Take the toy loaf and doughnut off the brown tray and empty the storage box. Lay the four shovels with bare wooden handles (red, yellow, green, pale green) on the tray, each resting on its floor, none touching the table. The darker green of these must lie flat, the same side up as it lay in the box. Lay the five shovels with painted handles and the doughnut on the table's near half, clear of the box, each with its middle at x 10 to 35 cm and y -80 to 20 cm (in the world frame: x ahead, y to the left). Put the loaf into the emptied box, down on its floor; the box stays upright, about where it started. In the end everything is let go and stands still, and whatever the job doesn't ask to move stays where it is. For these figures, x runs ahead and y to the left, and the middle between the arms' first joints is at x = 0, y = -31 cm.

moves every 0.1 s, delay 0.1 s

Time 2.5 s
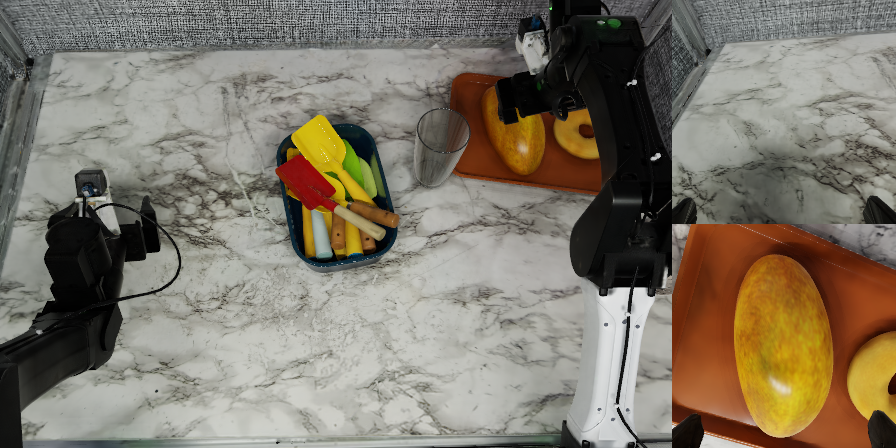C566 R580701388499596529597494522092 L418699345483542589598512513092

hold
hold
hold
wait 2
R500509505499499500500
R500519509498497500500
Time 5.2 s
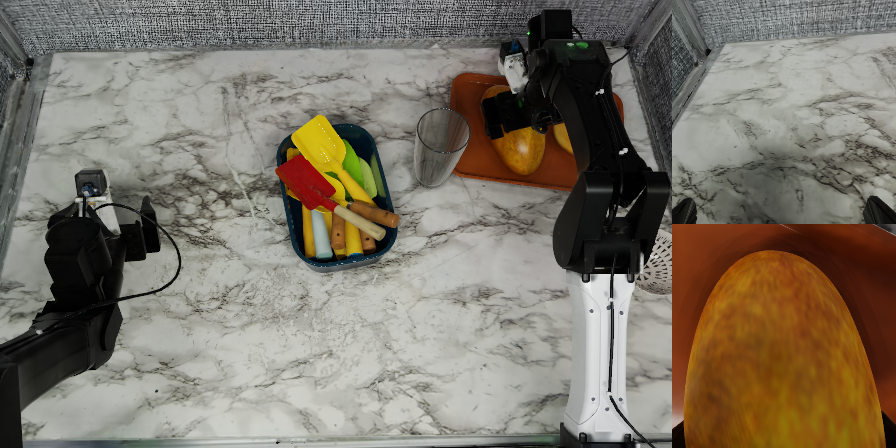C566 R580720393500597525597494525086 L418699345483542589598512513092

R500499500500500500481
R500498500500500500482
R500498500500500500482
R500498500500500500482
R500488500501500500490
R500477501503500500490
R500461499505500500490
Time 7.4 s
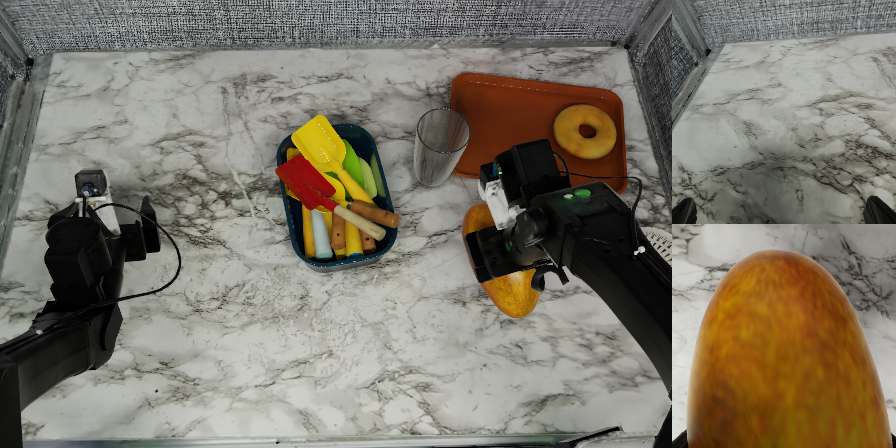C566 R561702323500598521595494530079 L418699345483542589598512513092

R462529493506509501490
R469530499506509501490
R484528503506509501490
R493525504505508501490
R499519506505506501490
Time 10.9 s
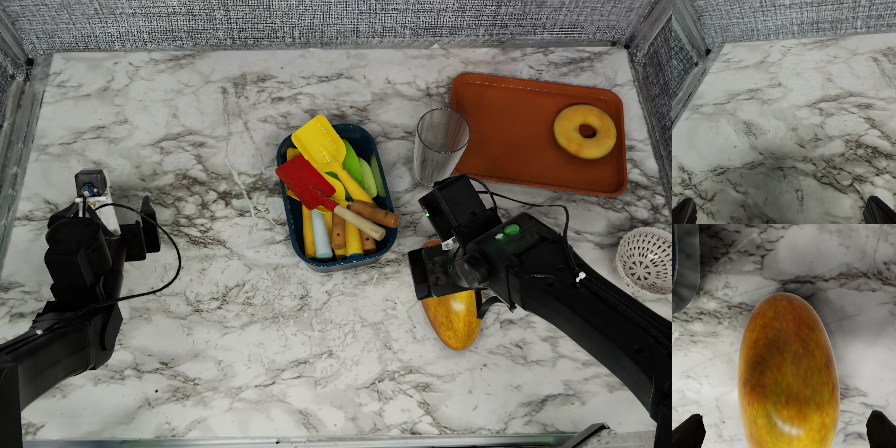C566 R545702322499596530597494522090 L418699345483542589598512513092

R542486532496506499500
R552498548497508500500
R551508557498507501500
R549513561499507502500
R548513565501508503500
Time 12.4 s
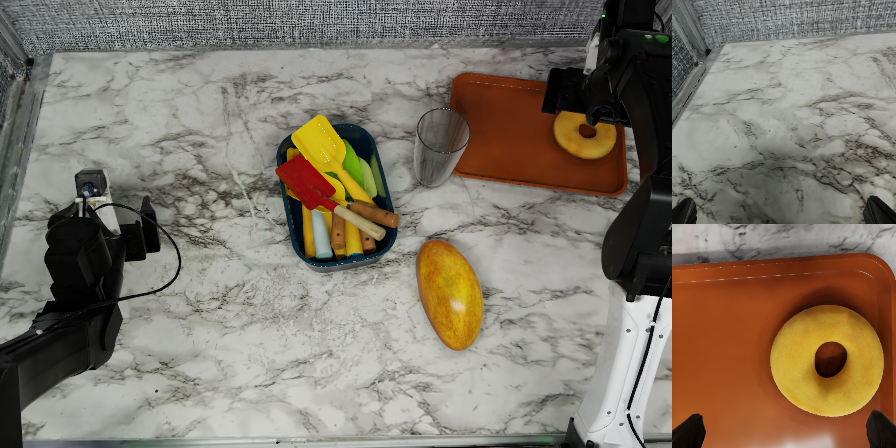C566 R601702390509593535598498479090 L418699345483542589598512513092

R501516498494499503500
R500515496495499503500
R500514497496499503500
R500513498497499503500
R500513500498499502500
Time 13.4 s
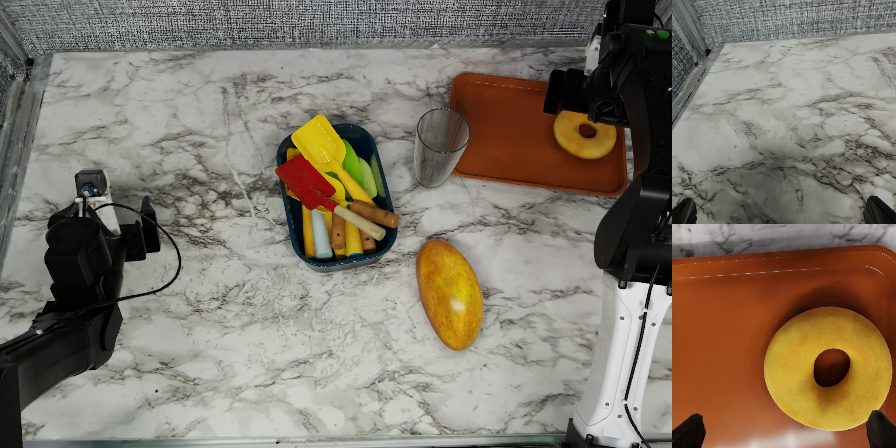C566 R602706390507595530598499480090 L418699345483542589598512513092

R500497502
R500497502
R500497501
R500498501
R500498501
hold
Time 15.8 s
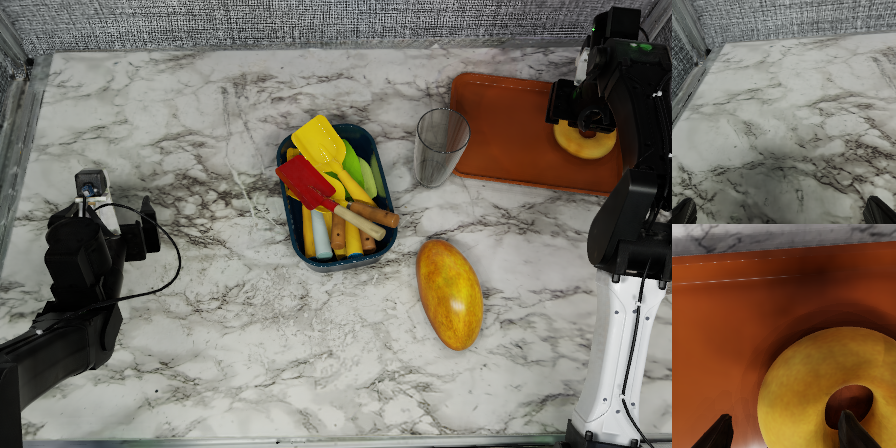C566 R602717394506595529598500480059 L418699345483542589598512513092

R503520501
R502519499
R502518498
R502518498
R502518497497500501500
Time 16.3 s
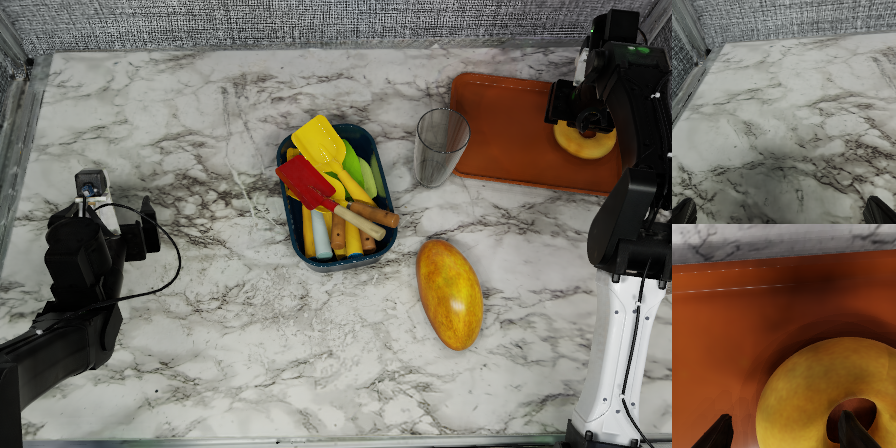C566 R603718395507595531598500480059 L418699345483542589598512513092

R501517497497500501500
R501511497
R499504499
hold
R499498500
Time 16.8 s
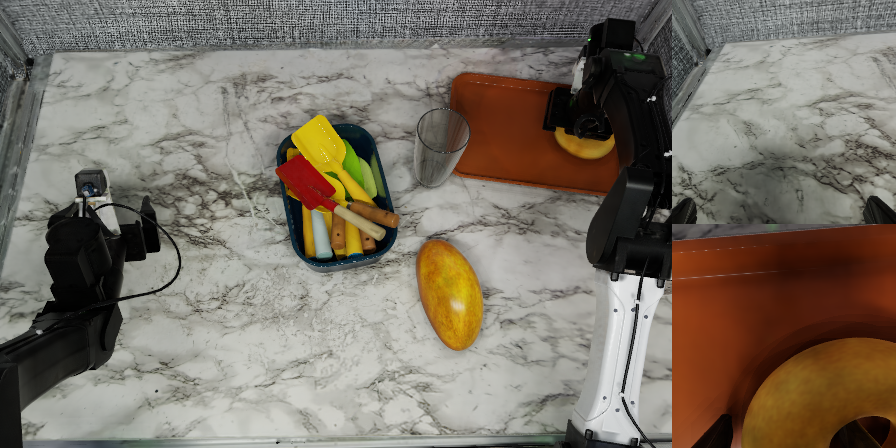C566 R603723394506596528598500479059 L418699345483542589598512513092

R499498500
R499498500
hold
R499498500
R499498500
R499498500
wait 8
R500498500500500500460
R501498500500500499460
R501499501500500499472
R501499502501500499478
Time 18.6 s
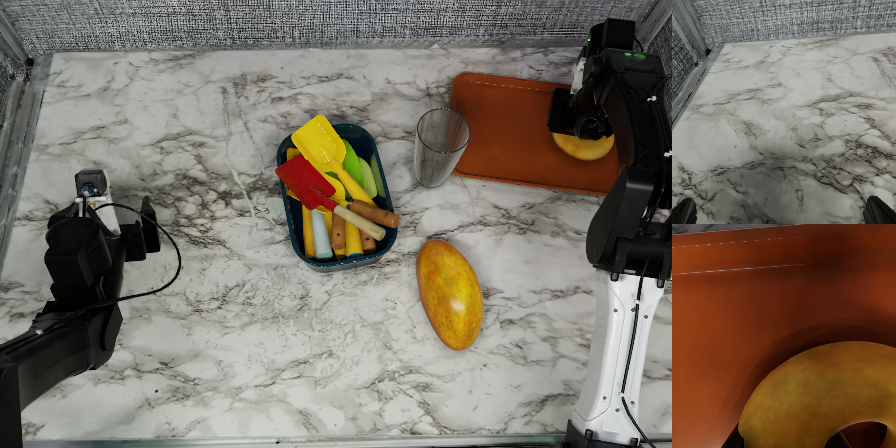C566 R603723393505596527598500479035 L418699345483542589598512513092

R502498503501500499478
R501500502501500499478
R501490502
R501482501502500499490
R498473495
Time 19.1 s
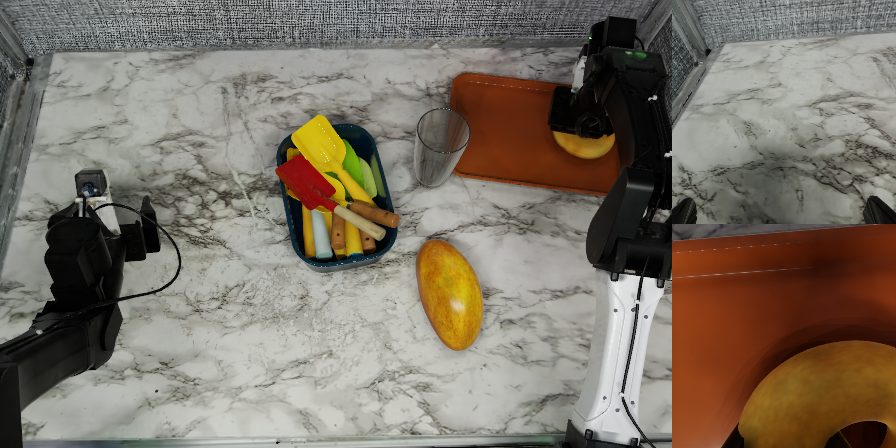C566 R603721394505596528598500479035 L418699345483542589598512513092

R495469487502500499490
R486468466501499500490
R478465454502498499490
R470469445505495499490
R465475447508494499490
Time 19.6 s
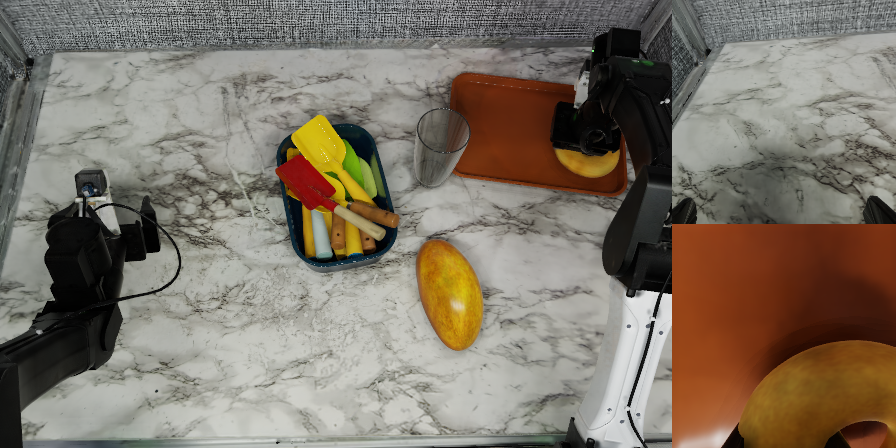C566 R600717379504598522598500480035 L418699345483542589598512513092

R464485445508493499490
R466490446508492499490
R466493445508492499490
R466494444508492500490
R467496447508493500490
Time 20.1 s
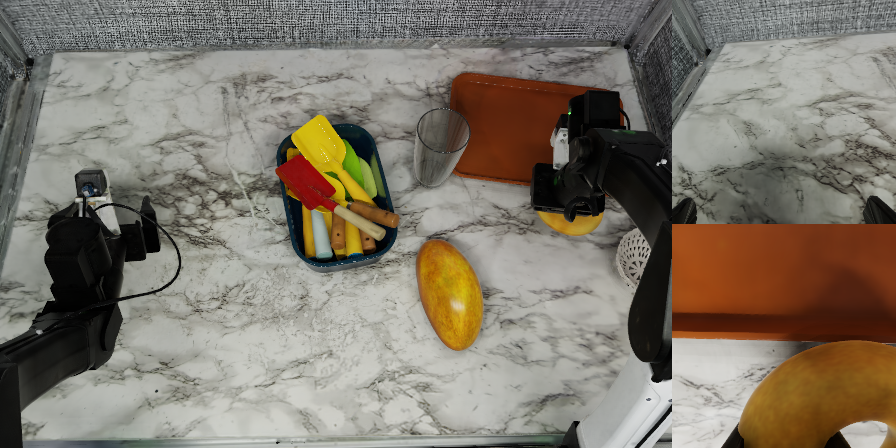C566 R586715350502597523600500490035 L418699345483542589598512513092

R470499451507495500490
R475503460506497500490
R480507467505499500490
R489511480505500500490
R495514489505502500490
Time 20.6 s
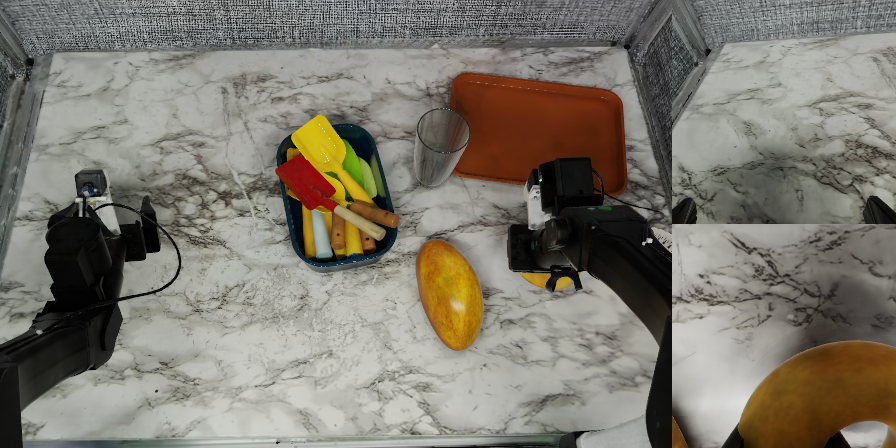C566 R576717330500597526600500499035 L418699345483542589598512513092

R499514498505502500490
R499513502504502500490
R499509503504502500490
R499507501
R499506498
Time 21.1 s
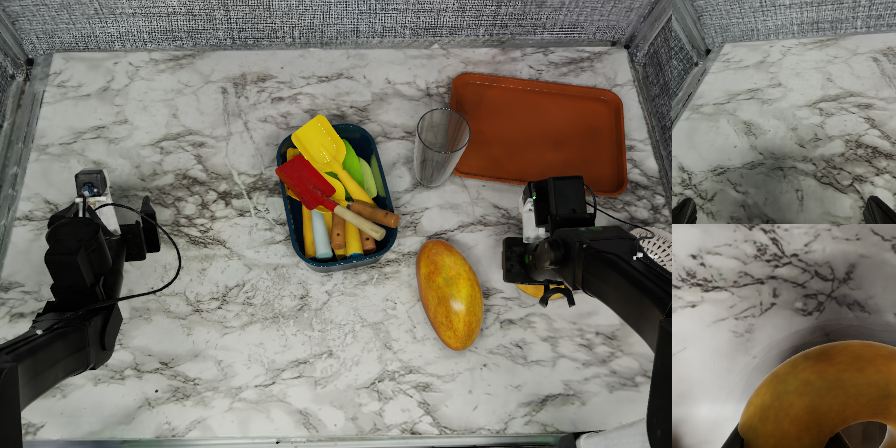C566 R575721329499596529600501498035 L418699345483542589598512513092

R499504497
R500505496
R500505495
R500504495
R500502498
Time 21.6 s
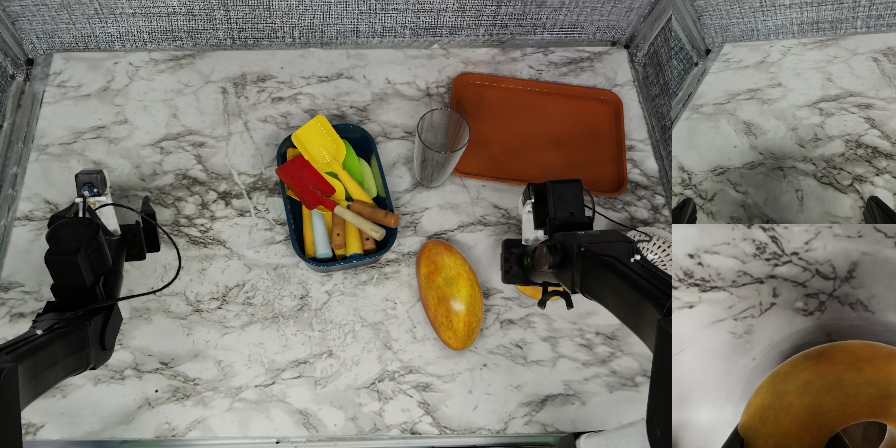C566 R575722328500596530600501498035 L418699345483542589598512513092

hold
hold
hold
hold
hold
R500500499499499500518
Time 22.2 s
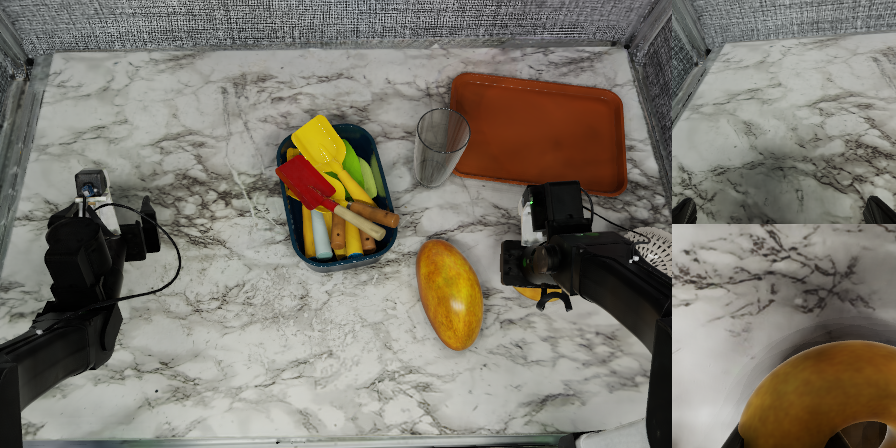C566 R575722328500595530600501497035 L418699345483542589598512513092

R500500499500499500518
R500500499500499500515
hold
hold
hold
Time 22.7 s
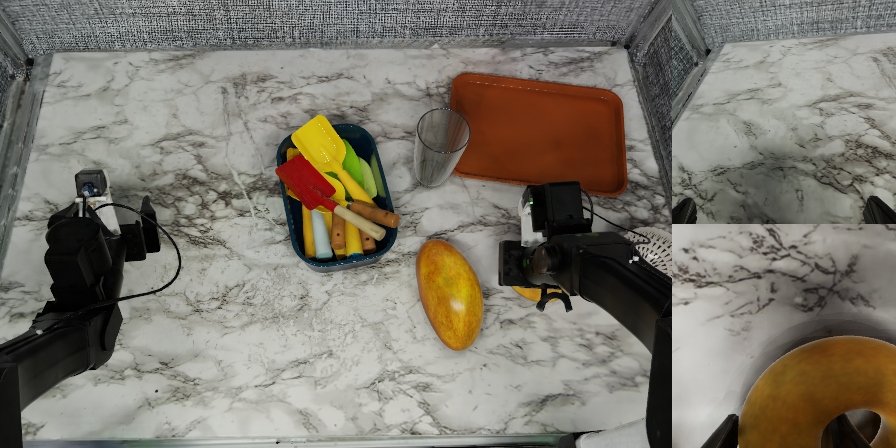C566 R575723328500595530600501497051 L418699345483542589598512513092

R500490497
R500481494
R499465492
R499453491
R491448496500497498500
R483450499499493496500
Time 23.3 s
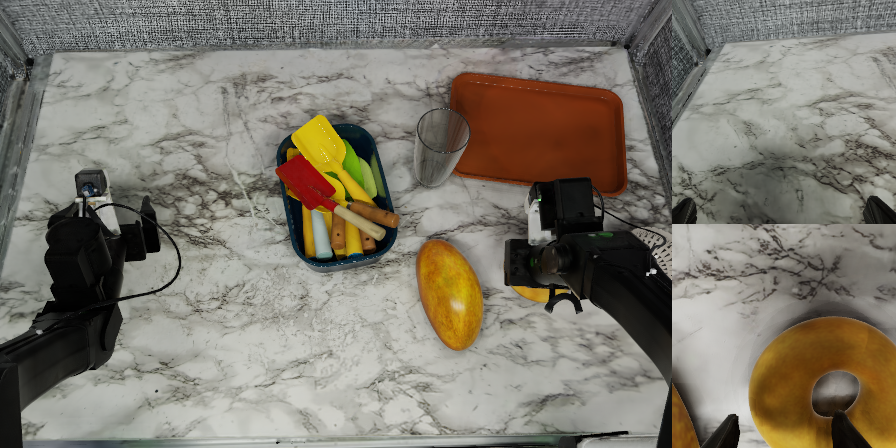C566 R575713326500595531600501498051 L418699345483542589598512513092

R463457502498485493500
R450462503498480490500
R439467506499474486500
R437473510499471483500
R437481512500469481500
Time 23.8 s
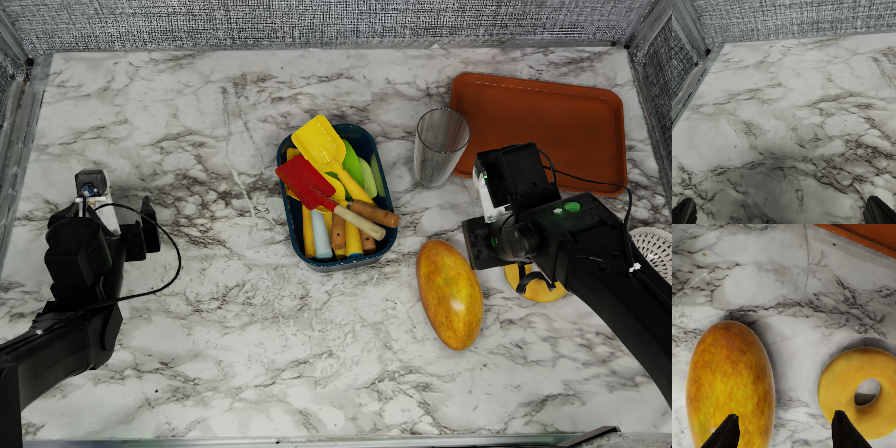C566 R554696329499594535597492525051 L418699345483542589598512513092

R437485513501468480500
R436491514502467480500
R435495516503467480500
R440500516503470482500
R445503515503474484500
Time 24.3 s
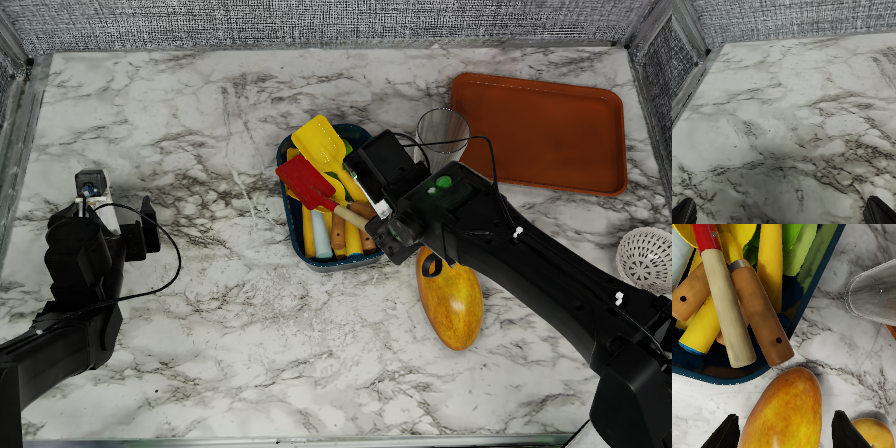C566 R524693334502592538572472564051 L418699345483542589598512513092

R456503513502480487500
R463502512502485489500
R475501509501491492500
R483501506501494493500
R493501503500497495500
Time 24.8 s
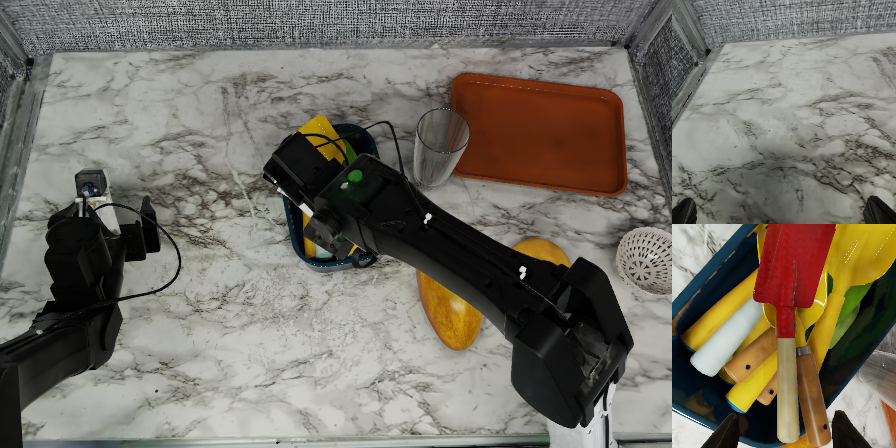C566 R505694338503591542551463578051 L418699345483542589598512513092

R499501502500499496500
hold
hold
hold
R500500502
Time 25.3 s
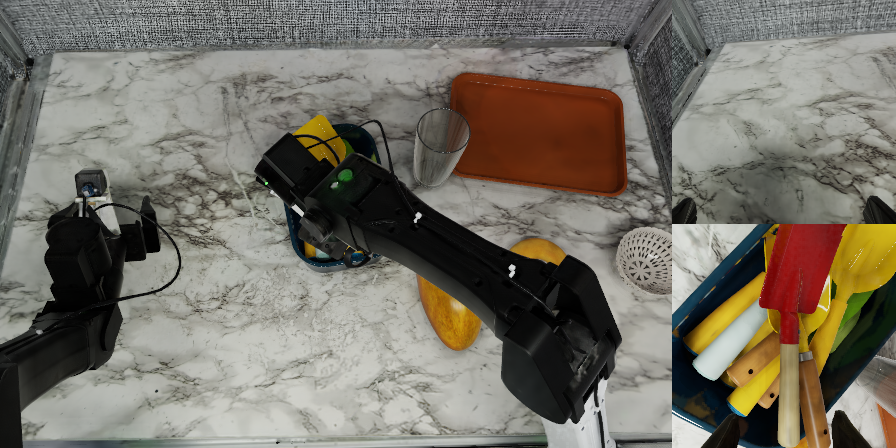C566 R504695338504591542549462579051 L418699345483542589598512513092

hold
hold
hold
hold
hold
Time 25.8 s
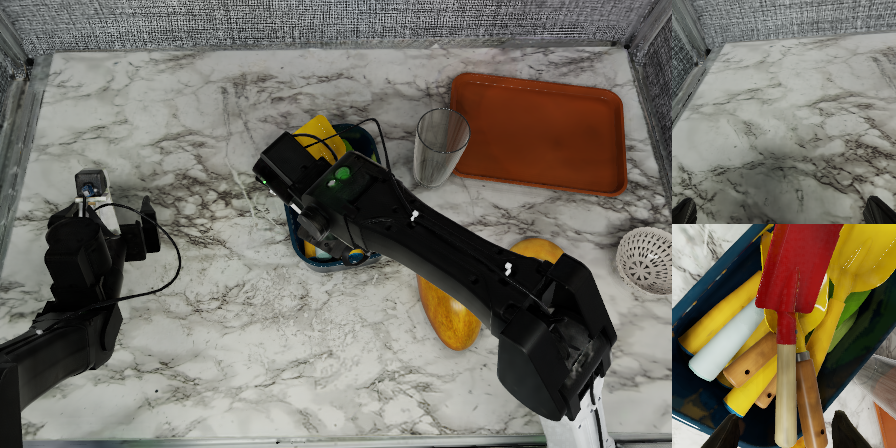C566 R504695339506591542548461578051 L418699345483542589598512513092

hold
R499508505500500500474
R499517509500500500474
R500528515500500500485
R501534519
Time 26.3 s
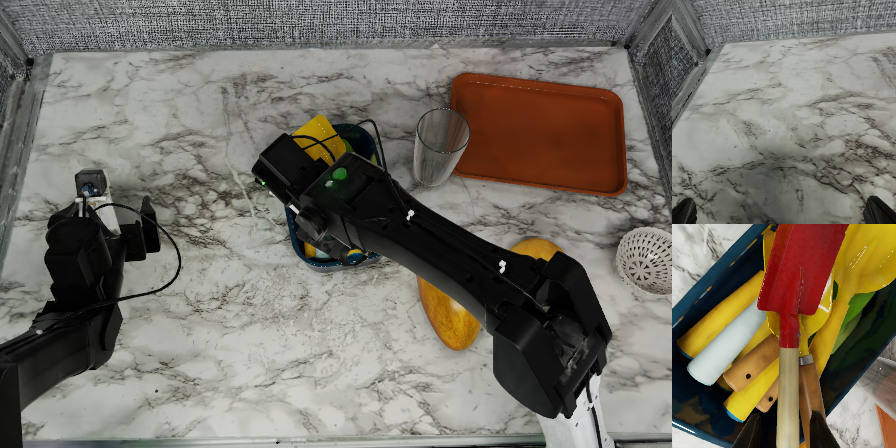C566 R504697339506591541547461579026 L418699345483542589598512513092

R503533518
R505531517
R504524514
R503519511
R503514507
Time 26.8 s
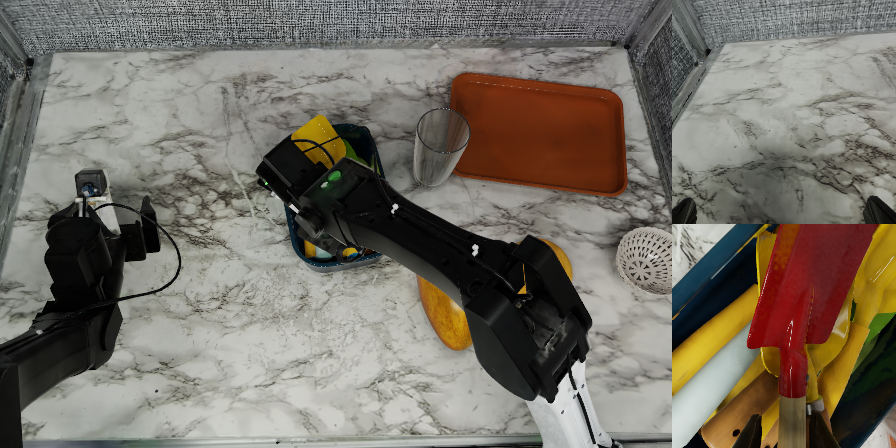C566 R503707344507590542547460579026 L418699345483542589598512513092

R503510505
R504508503
R504508502
R505508501
R505508501
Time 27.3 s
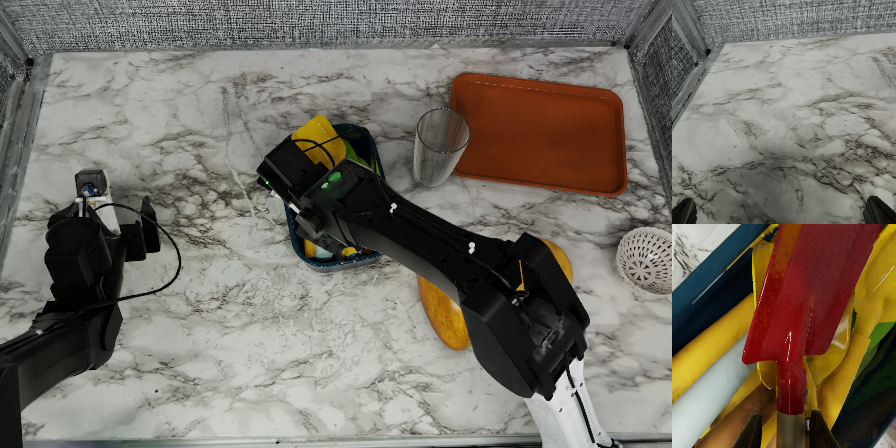C566 R503708346506590543547459579026 L418699345483542589598512513092

R505507500
R502504500
R500502499
hold
hold
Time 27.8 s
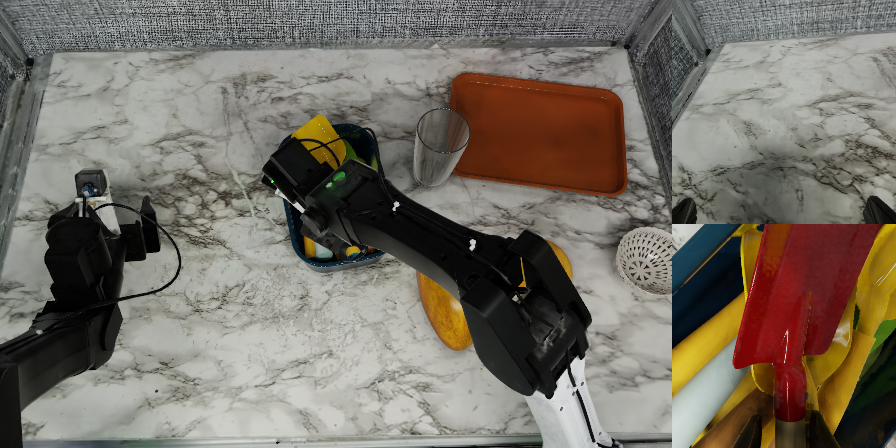C566 R504710346506590542548460578026 L418699345483542589598512513092

hold
hold
R501500499500501500474
R501500499500501500474
R500500499500500500484
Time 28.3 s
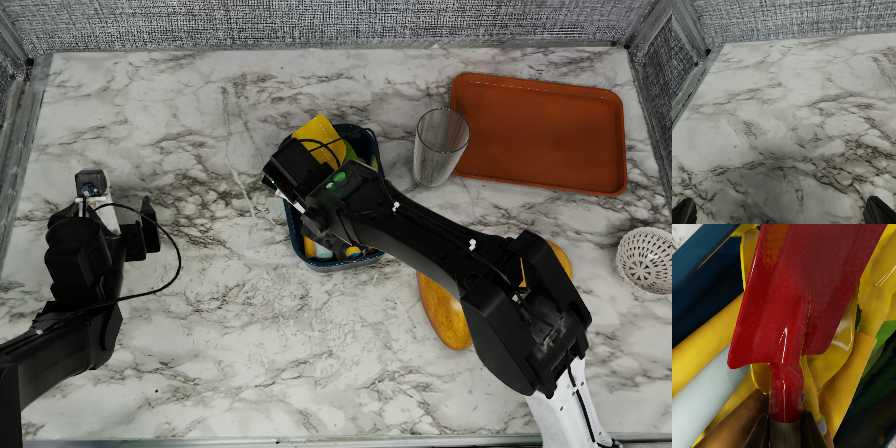C566 R504710346506590542548460578016 L418699345483542589598512513092

R500500499499500500485
R500500499499500500485
R499498497
R497495495
R497485495
R498475495
R498461498
R497451500
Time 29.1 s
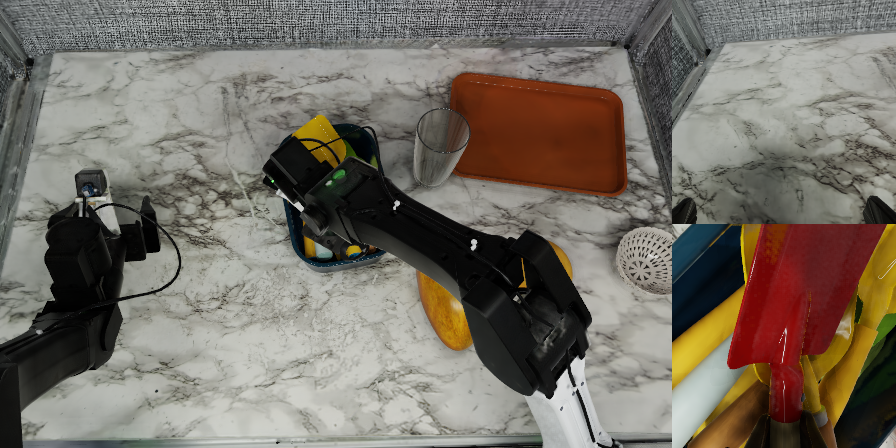C566 R505709345507591540547462579016 L418699345483542589598512513092

R497436503503501502490
R499428502503501502490
R516428506502505500490
R534434508501508497490
R559449514500513494490
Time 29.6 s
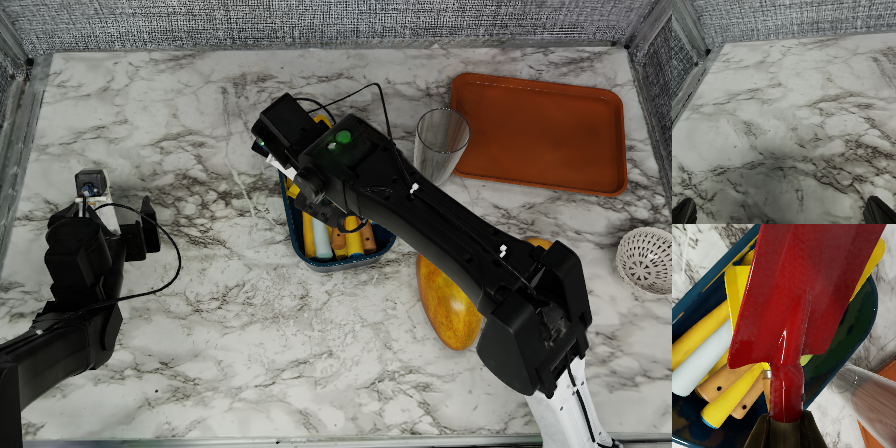C566 R504687347505591542549461578016 L418699345483542589598512513092

R576462519499516491490
R585473523501519489490
R585474525504520490490
R582480526506521489490
R581482528508522490490
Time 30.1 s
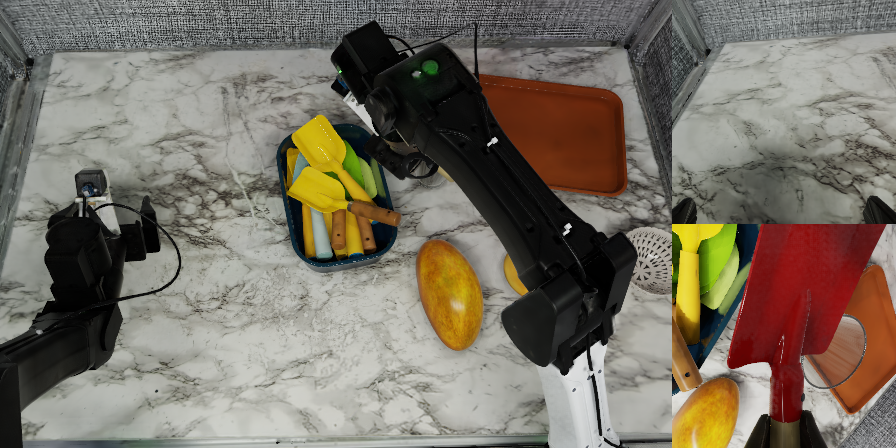C566 R532676357522590537563458565016 L418699345483542589598512513092

R580488530509523489490
R581496531509524488490
R579507532508524487490
R577514532508524487490
R574518534510523488490
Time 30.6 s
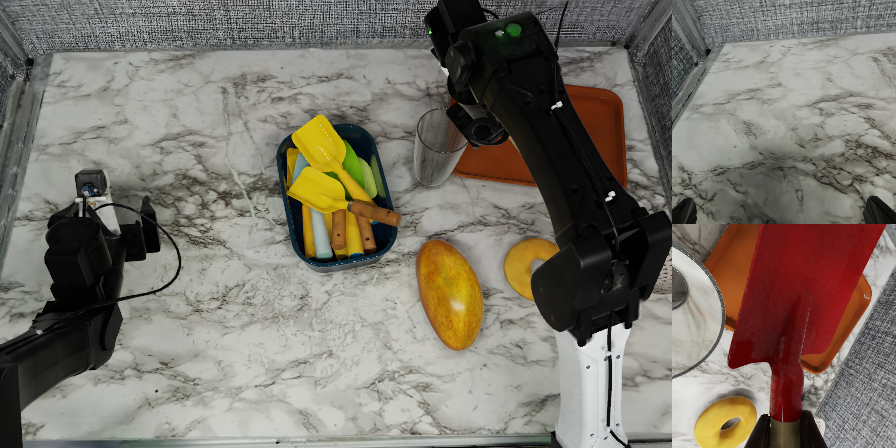C566 R565678367543585529574448543016 L418699345483542589598512513092

R573520535511522488490
R569525534511519488490
R566530533510518488490
R550537528506513490490
R535542523503509492490
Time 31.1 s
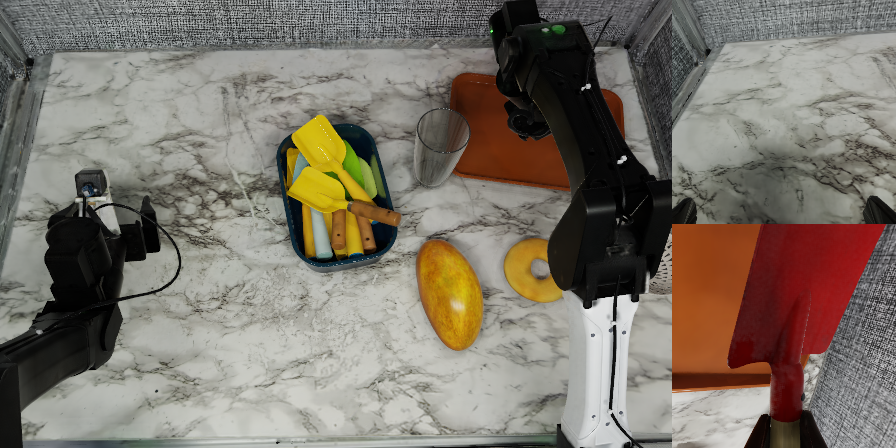C566 R592695377559579517576439523016 L418699345483542589598512513092

R518539517499505495490
R508534513496502496490
R503523511497501497490
R502516505497501497490
R501510501498500497490
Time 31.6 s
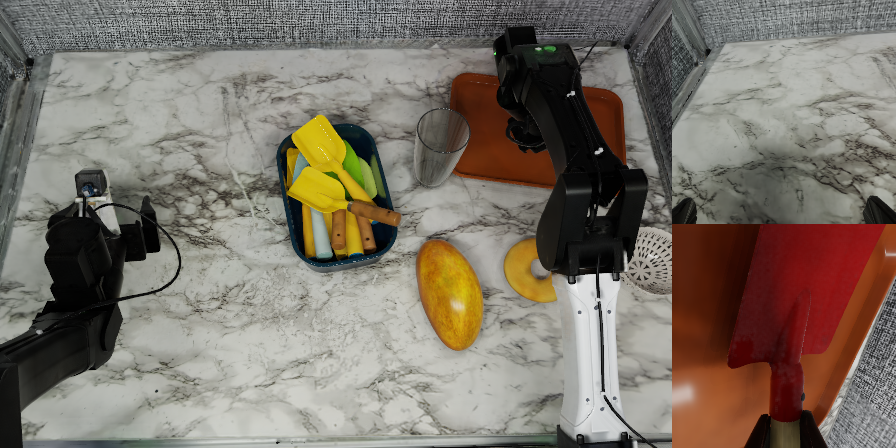C566 R598715382561579508576439523016 L418699345483542589598512513092

R500507501499500498490
R501502503
R501500502
R500499503
R500497504
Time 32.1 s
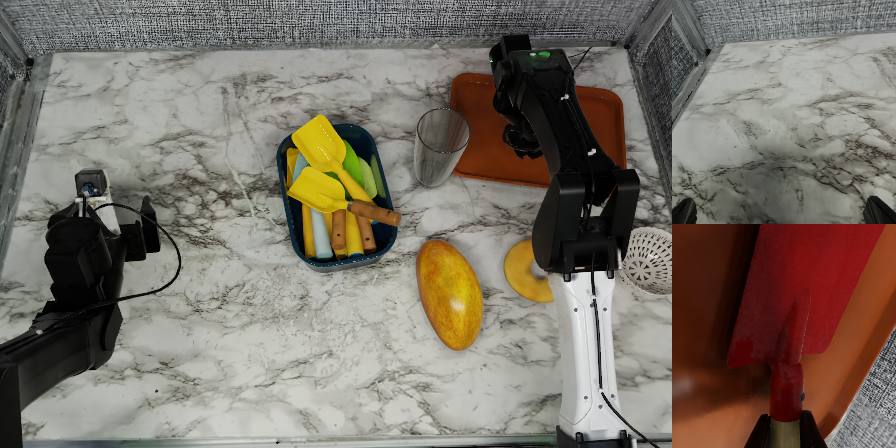C566 R599719381561579505576439525016 L418699345483542589598512513092

R500496504
R500496504
R500496504
R501495503
R501496502
R502497501
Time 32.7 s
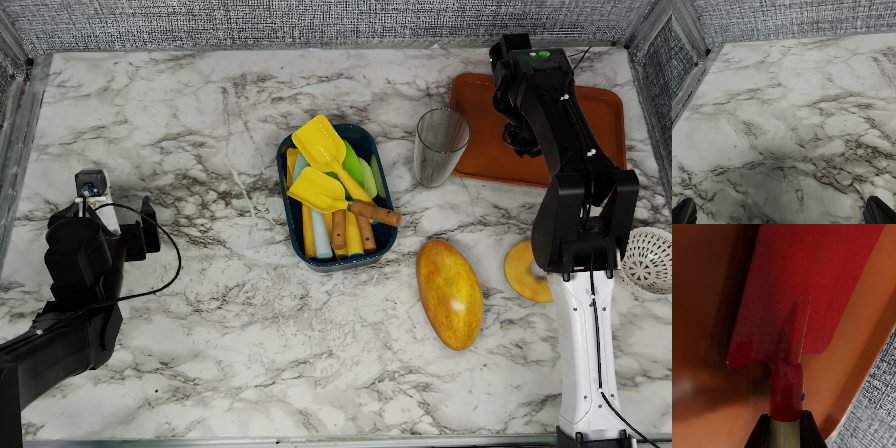C566 R599719382561579506576439524016 L418699345483542589598512513092

R502497501
R502498500
R501500499
hold
hold
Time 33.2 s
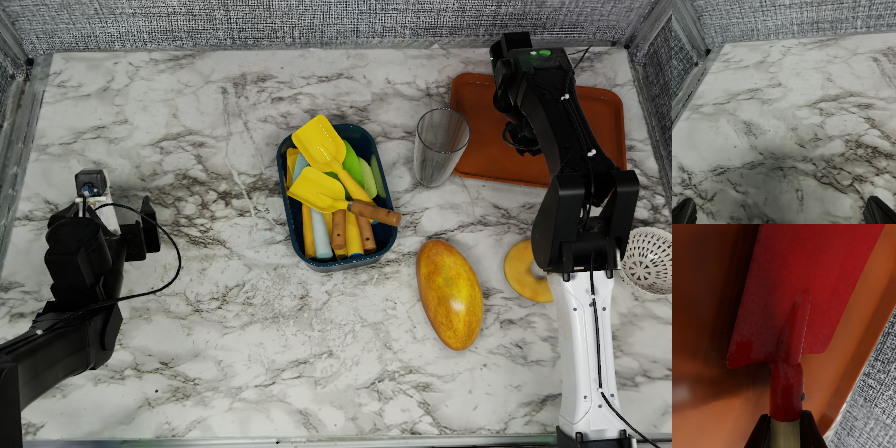C566 R599718382563578507575438523016 L418699345483542589598512513092

hold
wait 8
R500501499499500500530
R499501499499500500530
R500501499499500500524
hold
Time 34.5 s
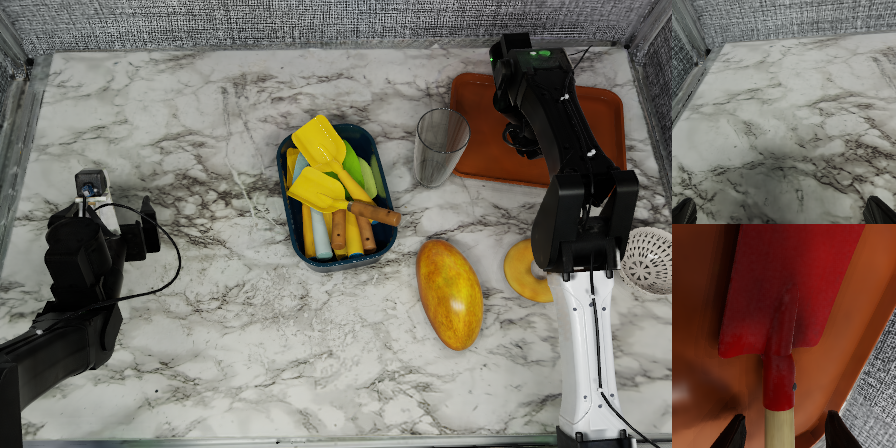C566 R599718382563577506575438524044 L418699345483542589598512513092

R500499502
R499498502
R499498502
R493491499502500500500
R487483497504500499500
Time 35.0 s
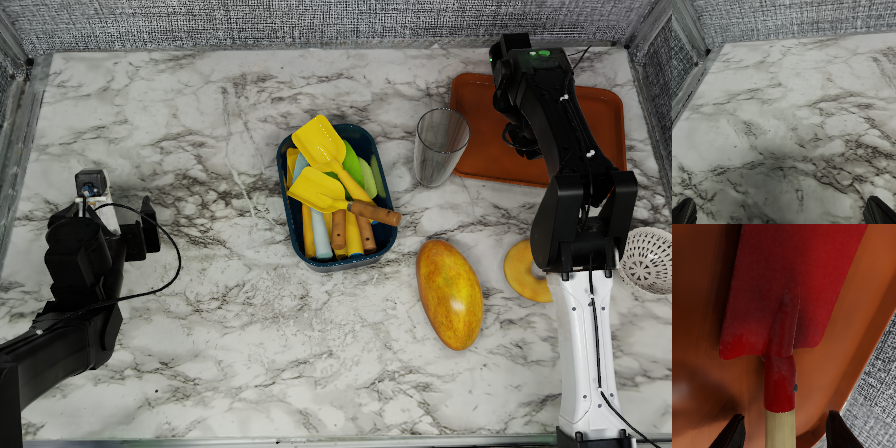C566 R599718382563577506575438524045 L418699345483542589598512513092

R482463496508500499500
R479442497514499499500
R475423496515496502500
R473415492514494505500
R462422479506489509500
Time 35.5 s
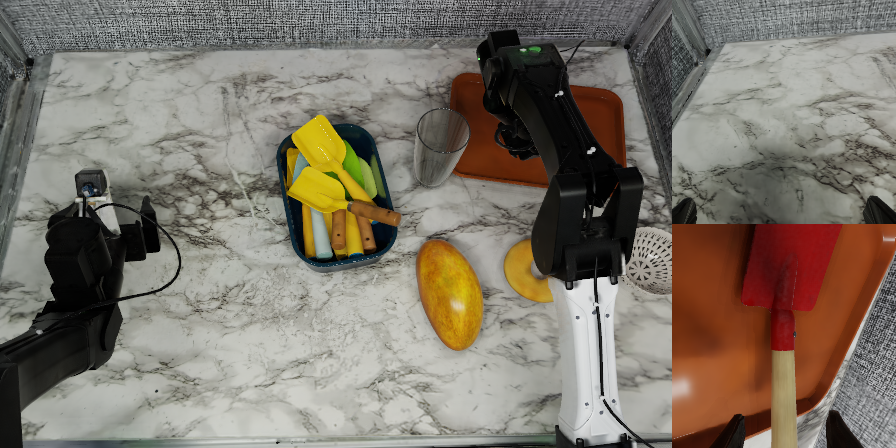C566 R593707378563577510574436522045 L418699345483542589598512513092

R450435463496484514500
R437450451489478518500
R430458445487474521500
R425465444488472523500
R422469446490471524500
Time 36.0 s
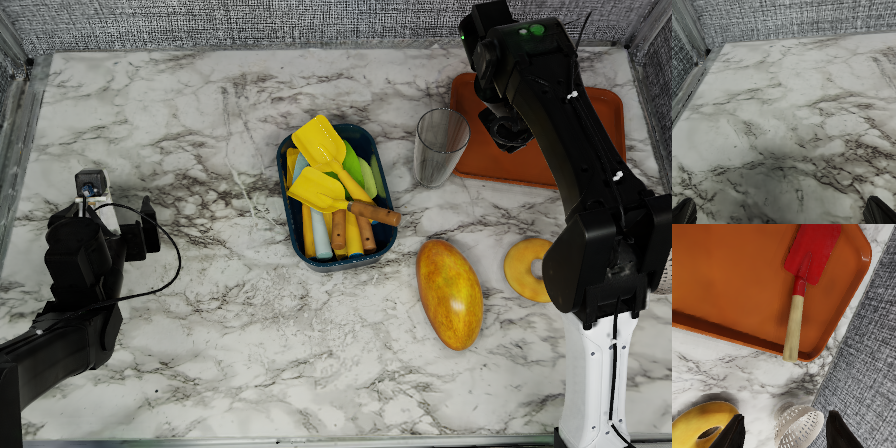C566 R574684366548586520576448539045 L418699345483542589598512513092

R416479455491470525500
R411489461491470526500
R407503471490471526500
R406512477489472525500
R410517485488476521500
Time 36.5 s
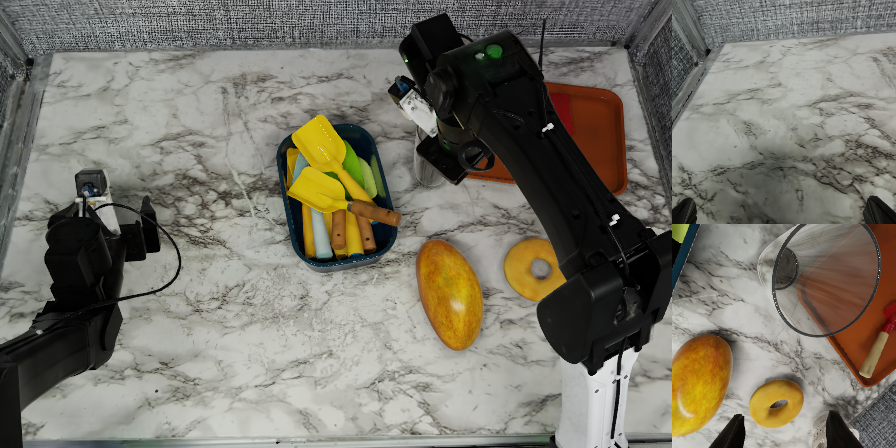C566 R543679350517596520567474570045 L418699345483542589598512513092

R414523492487479518500
R431529493487485513500
R448531489487489509500
R471524487489493505500
R484517490493496504500
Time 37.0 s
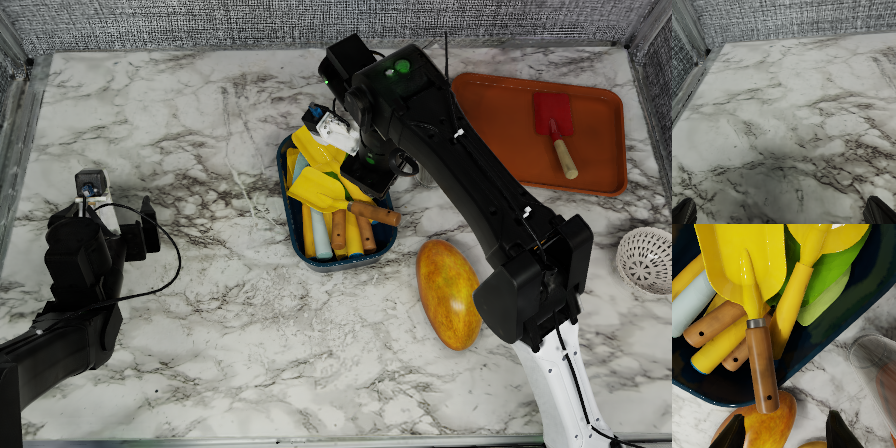C566 R516690349501600510554492584045 L418699345483542589598512513092

R491508492495497504500
R493503493497497504500
R492499494498497505500
R493499495498498504500
R492498495498498505500
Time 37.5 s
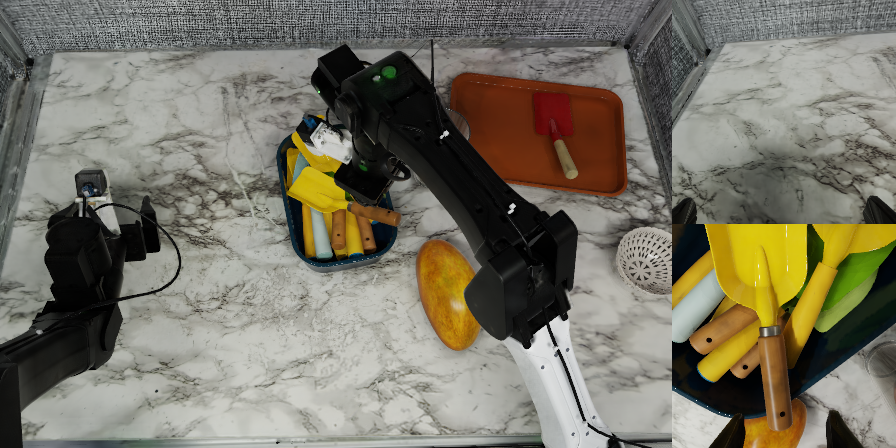C566 R515694347502600505553495585045 L418699345483542589598512513092

R492497495498498505500
R493497496499498504500
R495497497500498503500
R497497498
R498495499
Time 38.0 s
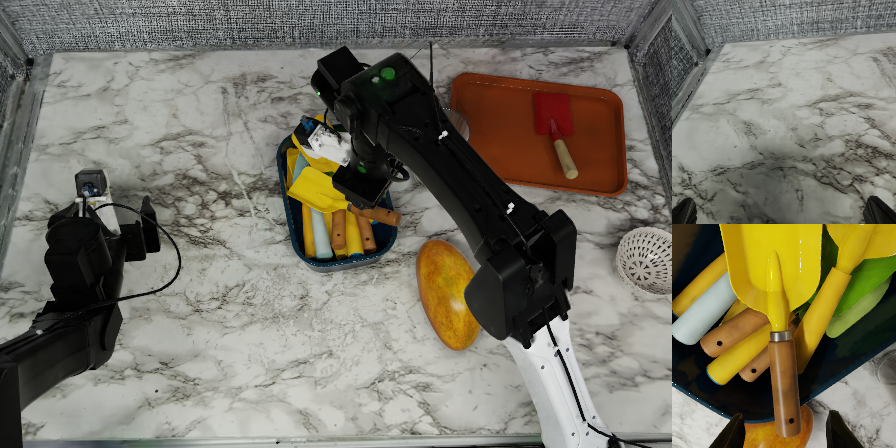C566 R514695346499600502552499585045 L418699345483542589598512513092

R499492500
R499491501
R500493500
R501497500
hold
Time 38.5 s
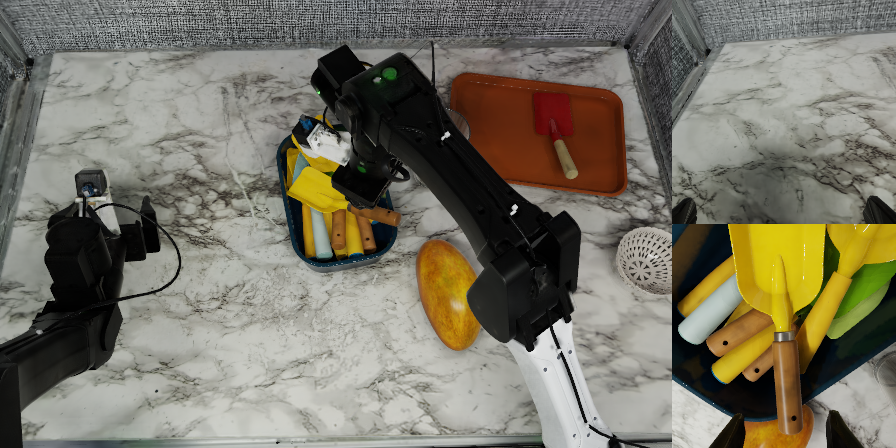C566 R513693346497600504551498586045 L418699345483542589598512513092

hold
hold
R503510499498497498486
R506519498496495497486
R507531498495494496492
R507538499495493496500
